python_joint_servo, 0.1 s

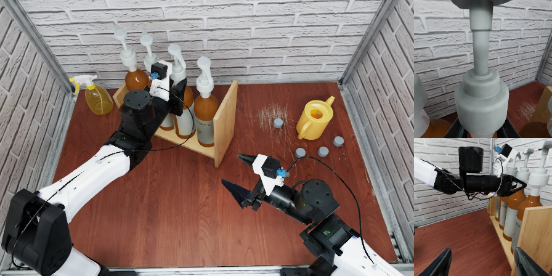R joints 37 43 25 21 -21 1, 220 -75 297, 55 84 2, 84 -55 -1, 70. L joints -27 95 69 23 -2 0, 479 67 328, 90 -43 -6, -43 -90 0, 29. Camera -49 -22 892, 52 2 -86, -2 -100 -3
right.servo_j([0.641, 0.756, 0.428, 0.362, -0.369, 0.015])
right.gripper.move(0.070)
left.servo_j([-0.468, 1.658, 1.213, 0.394, -0.029, 0.002])
left.gripper.move(0.029)

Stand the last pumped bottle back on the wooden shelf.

right.gripper.move(0.071)
left.servo_j([-0.468, 1.683, 1.136, 0.484, -0.022, 0.007])
left.gripper.move(0.000)
